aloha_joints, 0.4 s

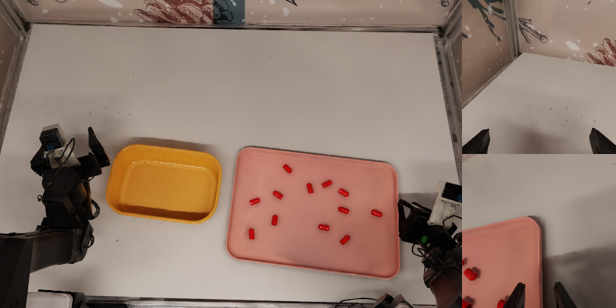R joints -45 68 12 5 -41 -13, 246 -392 46, 80 13 -59, -11 -93 -36, 25. L joints -2 87 12 61 -20 -6, 359 342 120, 93 31 -22, 32 -95 1, 88. Camera 5 -7 930, 37 1 -93, 2 -100 0
[-0.043, 1.512, 0.218, 1.064, -0.352, -0.108, 1.00, -0.779, 1.185, 0.209, 0.092, -0.718, -0.226, 0.28]

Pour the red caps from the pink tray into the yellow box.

[-0.043, 1.512, 0.218, 1.064, -0.352, -0.108, 1.00, -0.750, 1.271, 0.195, 0.217, -0.693, -0.201, 0.28]
